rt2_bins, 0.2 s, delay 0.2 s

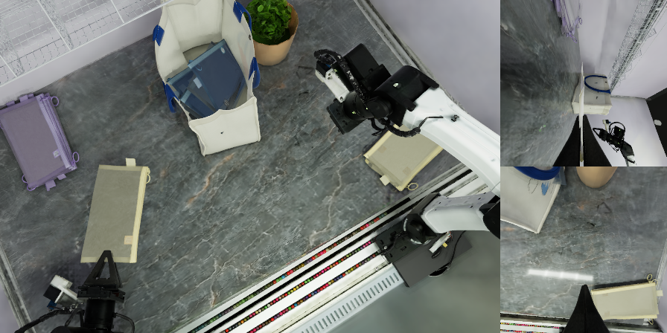R 306 -255 161, 33 2 -95, 12 -99 2, 0. L 290 329 101, 85 -51 -16, 14 -7 99, 3. Camera 102 87 1010, 22 -13 -97, -51 -86 0

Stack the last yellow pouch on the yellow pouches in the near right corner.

0 130 122 128 128 133 124 255 128 128 128 128 128 128 255
